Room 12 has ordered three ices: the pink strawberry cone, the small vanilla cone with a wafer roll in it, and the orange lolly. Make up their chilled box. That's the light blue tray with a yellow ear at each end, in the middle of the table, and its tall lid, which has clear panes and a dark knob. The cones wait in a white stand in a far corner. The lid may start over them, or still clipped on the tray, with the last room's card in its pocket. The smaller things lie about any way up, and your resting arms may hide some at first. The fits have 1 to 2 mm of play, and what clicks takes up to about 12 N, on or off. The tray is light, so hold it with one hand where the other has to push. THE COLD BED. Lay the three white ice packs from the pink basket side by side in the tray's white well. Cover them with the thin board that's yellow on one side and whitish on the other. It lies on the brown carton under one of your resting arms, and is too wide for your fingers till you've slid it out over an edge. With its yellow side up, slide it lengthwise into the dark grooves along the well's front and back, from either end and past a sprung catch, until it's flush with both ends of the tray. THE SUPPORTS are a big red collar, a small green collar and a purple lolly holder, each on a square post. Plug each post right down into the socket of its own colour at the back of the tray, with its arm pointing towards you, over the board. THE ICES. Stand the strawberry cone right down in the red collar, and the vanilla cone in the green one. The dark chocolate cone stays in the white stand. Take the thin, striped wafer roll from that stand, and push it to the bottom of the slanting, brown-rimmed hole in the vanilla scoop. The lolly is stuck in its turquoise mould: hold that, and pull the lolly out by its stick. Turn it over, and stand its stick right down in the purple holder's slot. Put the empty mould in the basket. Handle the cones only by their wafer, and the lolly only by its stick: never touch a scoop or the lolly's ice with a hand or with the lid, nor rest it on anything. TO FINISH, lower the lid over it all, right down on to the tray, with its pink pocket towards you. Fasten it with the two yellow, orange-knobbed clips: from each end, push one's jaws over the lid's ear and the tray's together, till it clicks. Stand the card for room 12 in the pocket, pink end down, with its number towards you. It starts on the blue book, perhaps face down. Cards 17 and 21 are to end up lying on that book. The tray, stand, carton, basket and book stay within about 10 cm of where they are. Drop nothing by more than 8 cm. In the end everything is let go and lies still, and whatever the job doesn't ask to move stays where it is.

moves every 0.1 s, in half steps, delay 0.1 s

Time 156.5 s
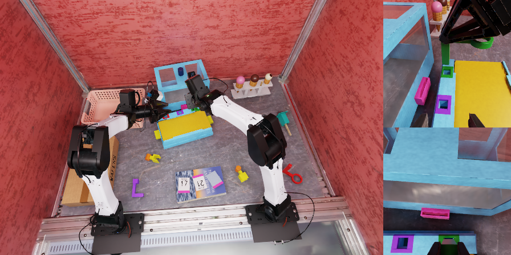C558 R495685408479569569595498531013 L468687394588531537538501408035

R496514499 L500504500
R497512500
R498510499
R500506500
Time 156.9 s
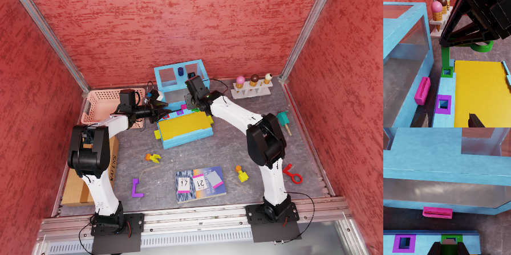C558 R494687407478569569595500531013 L468687394588531537538501408035

hold
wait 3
R504502501
R507504503503500500490
R507510503
